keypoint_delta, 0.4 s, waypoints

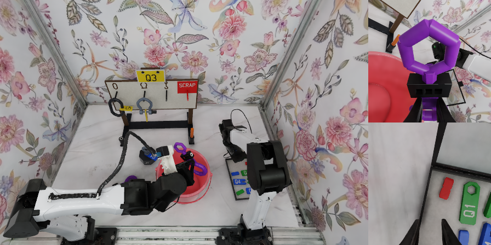R 279 827 474, 45 89 11, 30 -4 -95, 29. L 23 606 320, 49 32 81, 69 -71 -14, 20. Camera 880, 1 77 64, 100 -1 0

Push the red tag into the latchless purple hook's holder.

R519501501528490480506492484 L500500500486514503514485497
